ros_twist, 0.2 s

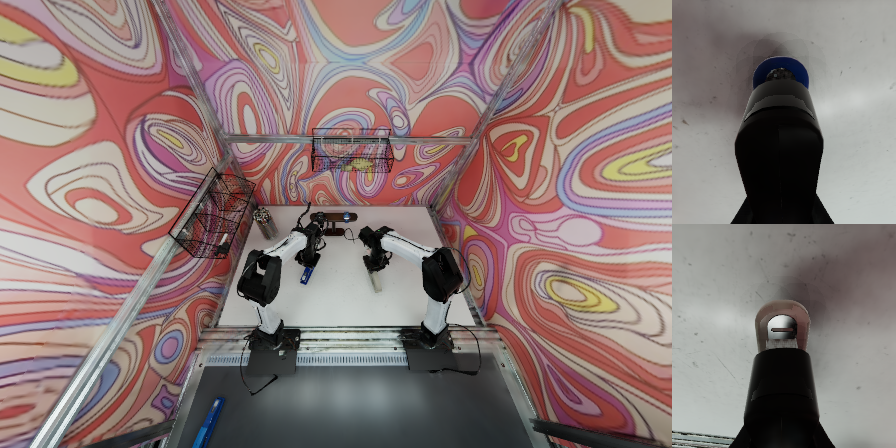R 268 -115 71, -13 -2 -99, 23 -97 -1, 25. L 295 188 62, -5 1 -100, -34 -94 1, 24. Camera -108 64 896, 62 0 -78, 0 -100 0

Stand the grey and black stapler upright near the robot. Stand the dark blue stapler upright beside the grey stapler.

right_twist: {linear: {x: 0.021, y: 0.131, z: 0.003}, angular: {x: -0.03, y: 0.07, z: -0.35}}
right_gripper: {position: 0.000}
left_twist: {linear: {x: -0.015, y: -0.050, z: 0.000}, angular: {x: 0.00, y: 0.00, z: 0.43}}
left_gripper: {position: 0.000}
